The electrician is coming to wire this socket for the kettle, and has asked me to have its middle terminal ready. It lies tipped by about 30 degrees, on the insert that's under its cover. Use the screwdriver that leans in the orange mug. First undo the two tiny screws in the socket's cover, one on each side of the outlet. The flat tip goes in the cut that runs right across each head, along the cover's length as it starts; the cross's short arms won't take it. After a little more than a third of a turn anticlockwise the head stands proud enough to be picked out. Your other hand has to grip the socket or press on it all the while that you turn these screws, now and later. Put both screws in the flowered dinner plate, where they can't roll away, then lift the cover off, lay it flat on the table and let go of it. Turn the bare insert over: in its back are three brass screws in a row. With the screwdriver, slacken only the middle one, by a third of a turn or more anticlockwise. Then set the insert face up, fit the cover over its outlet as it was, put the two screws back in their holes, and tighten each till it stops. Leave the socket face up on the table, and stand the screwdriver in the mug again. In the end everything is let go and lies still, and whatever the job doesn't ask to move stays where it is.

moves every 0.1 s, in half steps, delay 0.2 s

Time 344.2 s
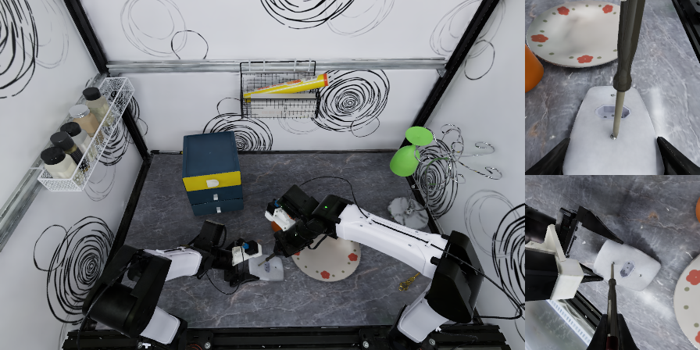C551 R509685330455589498579541545009 L495711329582557507509498400081

R498502499489518501491
R500502500494512500491
R500502500496508501492
R500502500496506501492
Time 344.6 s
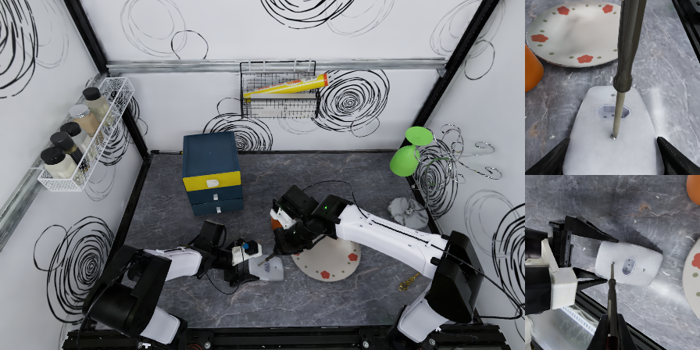C551 R509685330455589498584543532009 L495711329582557507509498400081

hold
hold
hold
hold
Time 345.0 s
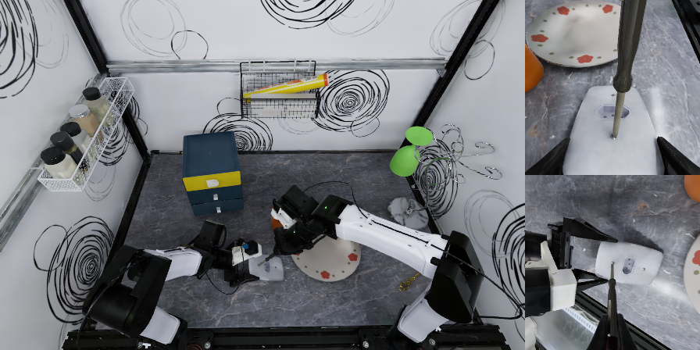C551 R509685330455589498585543529009 L495711329582557507509498400081

R500504500487522500491
R499504502477546499491
R499504502466564499491
R497504501463574498491
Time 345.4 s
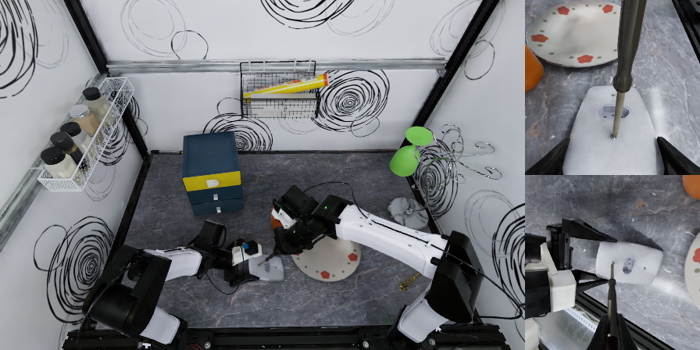C551 R509685330455589498587544521009 L495711329582557507509498400081

R497504501460580499491
R498504499458582499491
R498504499458584499491
R498502499457584496491
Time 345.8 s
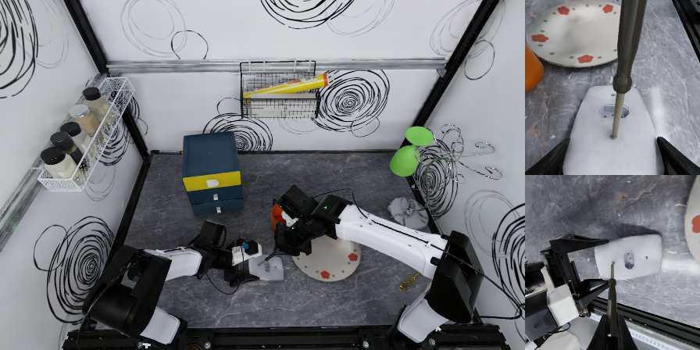C551 R509685330454589499588545486009 L495711329582557507509498400081

R496502499457584496491
R496502499457584496491
R496502501457584496491
R496502501457586496491
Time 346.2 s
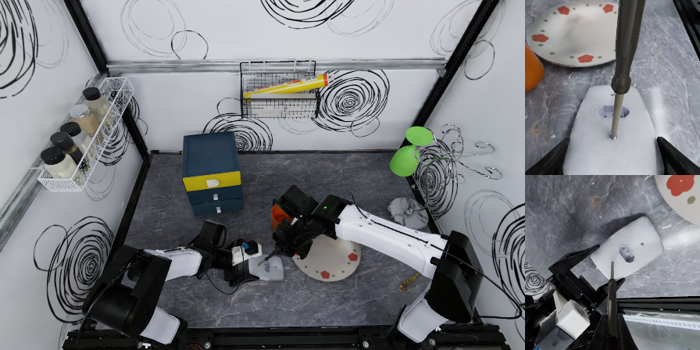C551 R509685330454589499574538445009 L495711329582557507510498400081

R498502499467564497491
R498504499478544497491
R500504500501500498491
R500502500518464498491
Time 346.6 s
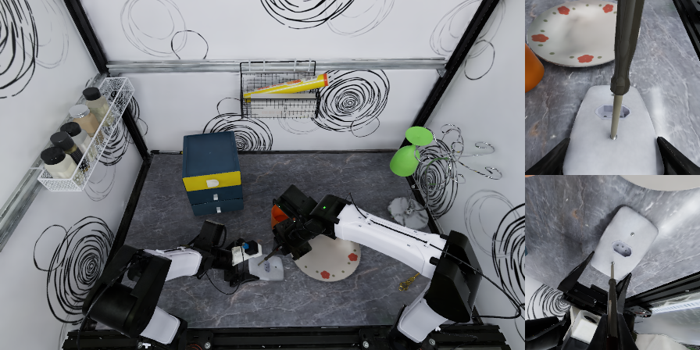C551 R509685330455589500549525417009 L495711329582557507509498400081

R500502500532436498491
R502502501540418499491
R502502501532436498491
R500502500522456499492
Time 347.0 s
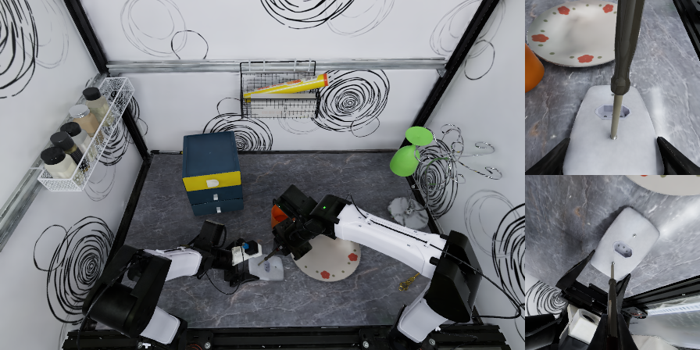C551 R509685330455589500561531427009 L495711329582557507509499400081

R500502500513476500492
R500502500506484500492
R500502500504490499491
R500502500504492499491
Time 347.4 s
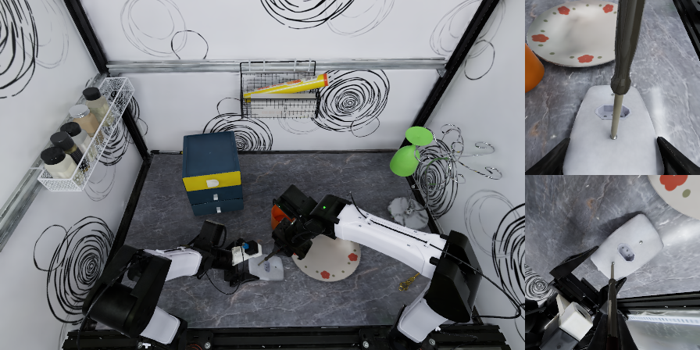C551 R508685330455589500574537444009 L495711329582557507509499400081

R500502500503494499491
hold
hold
hold
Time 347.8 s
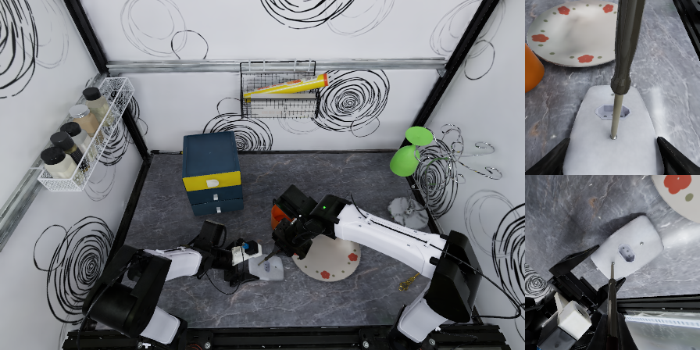C551 R508685330455589499576538447009 L495711329582557507509499400081

hold
R504494499
R508486501
R511480499
R515474501
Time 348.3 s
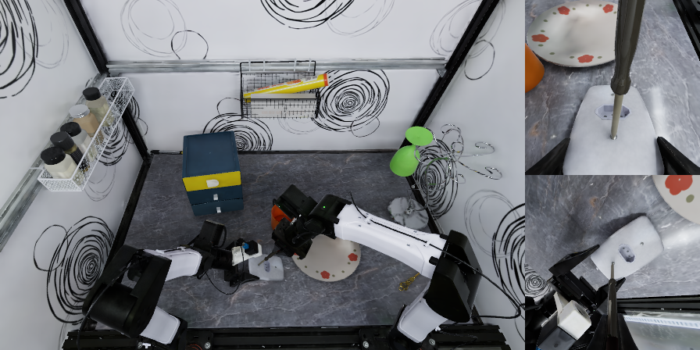C551 R508685330455589499576538448009 L495711329582557507509499400081

R518466502
R520460503502500501491
R528440529519478494491 L497502503
R537422553536456487491 L495506503499496504500
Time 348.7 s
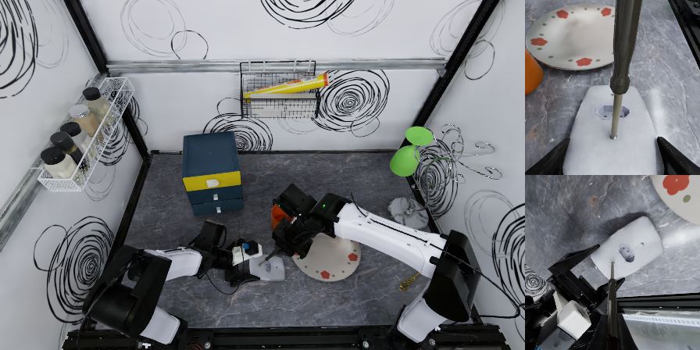C551 R509684330456590498577537448009 L496710329583555506508499400081

R542406577550440483491 L493506502498496506500
R550408582558430477491 L494506500498496506500
R558430579559424469491 L494506500498496506500
R561448575556422464491 L494506500
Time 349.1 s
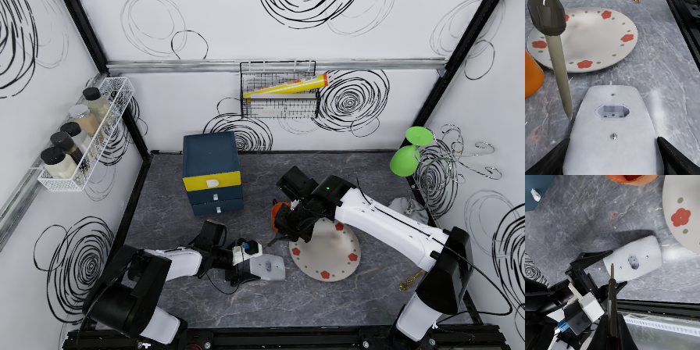C551 R511672340460591505588540476009 L496710329583555506508499400081

R563472576554420459491 L496504501
R562486578551420456491
R561492582551418454492
R556488584553418456491
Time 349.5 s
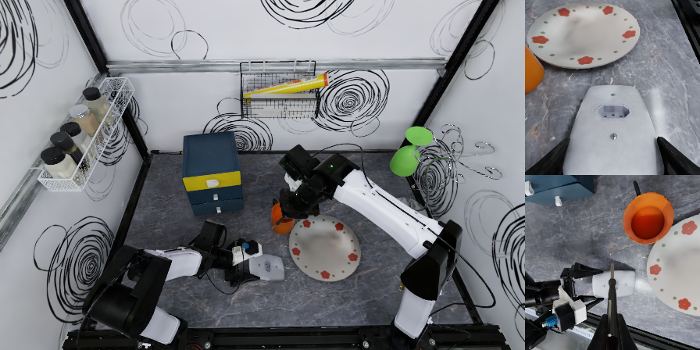C551 R516668350469594513595529515009 L495711329582556507510498400081

R542480563540440469491
R528472541529464482491
R515466526521484494491
R511466516515494499491
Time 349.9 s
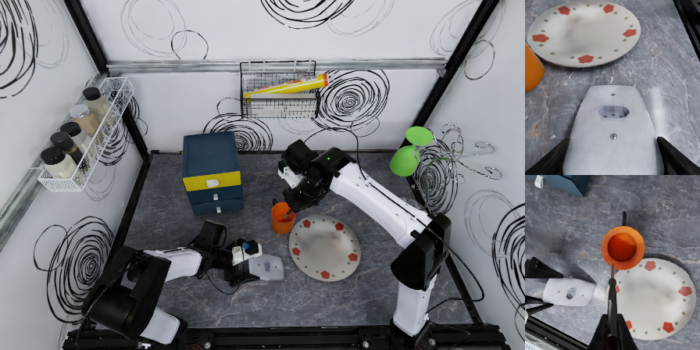C551 R522672360482596520586505551009 L495711329582557507510498401081

R508466515514498503491
R508466513511502504491
R506470513511504504491
R506472508509504505491
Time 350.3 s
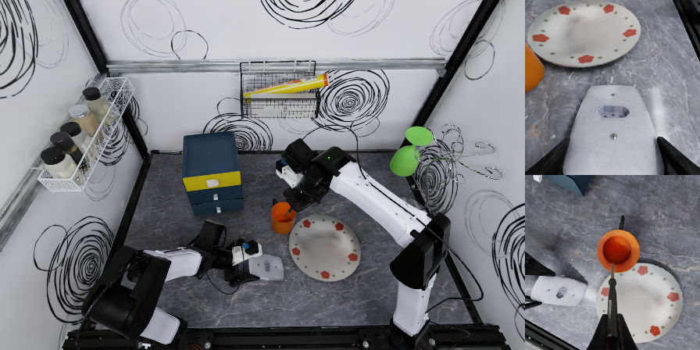C551 R523671361483596523582501557009 L495711329582557507510498401081

R505478504507502504491
R502480501504502506491
R503482499
R501492498
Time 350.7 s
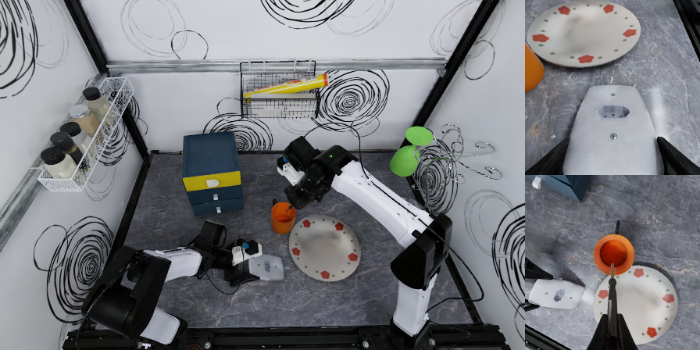C551 R524669363483595526582499557009 L495711329582557507510498401081

hold
R498504499
R498506499
R499504497
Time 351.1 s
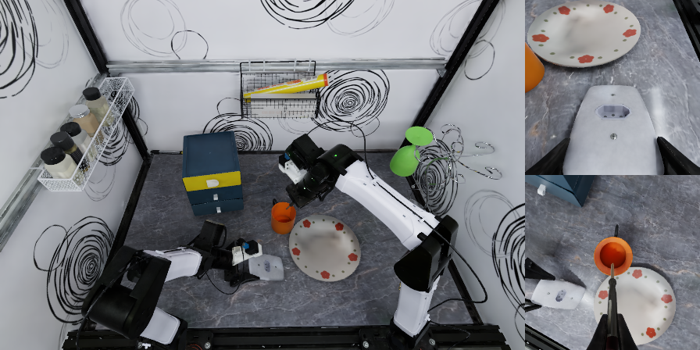C551 R524667363482594528583500556009 L495711329582557507510498401081

R499506497
R499504497
R500504500
R500504500
R501504498
R501504498
R499534502502500501491
R498564506504500501491
R498572506506500502491
R490570516510500508491
R484560524517500512491
R484544522519500513491
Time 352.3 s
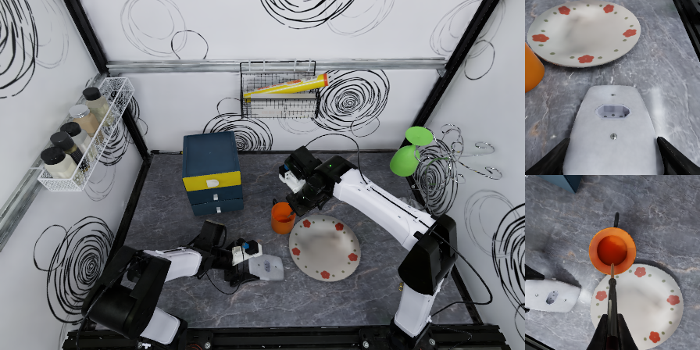C551 R525680362484595526583499556009 L495711329582557507510498401081

R484538524520500515491
R481530525522500516491
R484536522519500513491
R485524518516500510491
